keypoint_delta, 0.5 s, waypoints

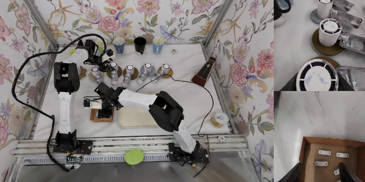R -207 823 340, -56 82 -6, -9 1 100, 63. L -156 819 667, 81 59 8, 12 -2 -99, 56. Camera 878, 0 87 50, 100 0 0

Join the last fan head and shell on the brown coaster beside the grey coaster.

R500500500500499496500499505 L501508504499498500501502491
